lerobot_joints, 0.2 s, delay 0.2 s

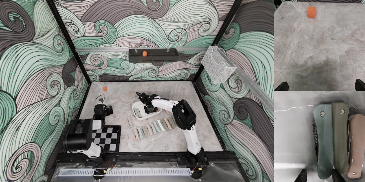R joints 40 125 93 -51 17 27, 366 -64 21, 26 -16 -95, 17 -96 21, 36. L joints 4 89 24 34 -3 -3, 379 332 63, 85 9 -52, 11 -99 1, 93. Camera -125 58 876, 64 0 -76, -1 -100 -1
{"right_j1.pos": 39.5, "right_j2.pos": 125.4, "right_j3.pos": 92.6, "right_j4.pos": -51.5, "right_j5.pos": 17.2, "right_j6.pos": 27.5, "right_grip.pos": 39, "left_j1.pos": 3.7, "left_j2.pos": 89.3, "left_j3.pos": 24.0, "left_j4.pos": 33.7, "left_j5.pos": -2.7, "left_j6.pos": -2.7, "left_grip.pos": 100}

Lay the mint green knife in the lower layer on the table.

{"right_j1.pos": 39.2, "right_j2.pos": 126.0, "right_j3.pos": 91.4, "right_j4.pos": -50.7, "right_j5.pos": 18.0, "right_j6.pos": 27.0, "right_grip.pos": 33, "left_j1.pos": 3.7, "left_j2.pos": 89.3, "left_j3.pos": 24.0, "left_j4.pos": 33.7, "left_j5.pos": -2.7, "left_j6.pos": -2.7, "left_grip.pos": 100}
